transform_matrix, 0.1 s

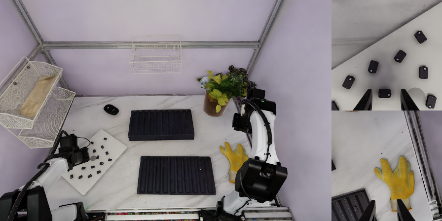R 331 -410 213, 28 -9 -96, -30 -95 0, 27. L 281 363 47, 45 16 -88, 36 -93 2, 33. Camera -121 -55 905, 63 -2 -77, -2 -100 0
right matrix: 0.912 -0.303 0.276 0.331 -0.289 -0.953 -0.090 -0.410 0.290 0.002 -0.957 0.213; gripper: 0.027
left matrix: 0.816 0.361 0.451 0.281 0.324 -0.932 0.160 0.363 0.478 0.015 -0.878 0.047; gripper: 0.033

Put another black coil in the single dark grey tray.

right matrix: 0.912 -0.304 0.276 0.331 -0.290 -0.953 -0.090 -0.410 0.290 0.003 -0.957 0.213
left matrix: 0.841 0.368 0.397 0.274 0.334 -0.930 0.154 0.363 0.426 0.003 -0.905 0.030
